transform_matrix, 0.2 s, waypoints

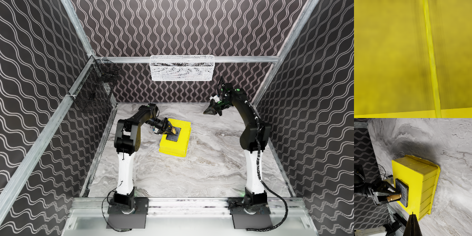R 487 -117 189, 10 73 -68, -12 -67 -73, 0. L 399 86 104, -17 -82 -54, 97 -24 6, 28. Camera -122 57 889, 63 0 -78, 0 -100 0
right matrix: 0.988 -0.118 0.100 0.487 -0.153 -0.671 0.726 -0.117 -0.019 -0.732 -0.681 0.189; gripper: 0.000
left matrix: 0.181 0.969 -0.169 0.399 0.514 -0.240 -0.824 0.086 -0.839 0.062 -0.541 0.104; gripper: 0.028

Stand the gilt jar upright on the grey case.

right matrix: 0.987 -0.121 0.108 0.487 -0.161 -0.668 0.726 -0.117 -0.016 -0.734 -0.679 0.189
left matrix: 0.172 0.969 -0.175 0.399 0.519 -0.241 -0.820 0.087 -0.837 0.050 -0.545 0.106; gripper: 0.060
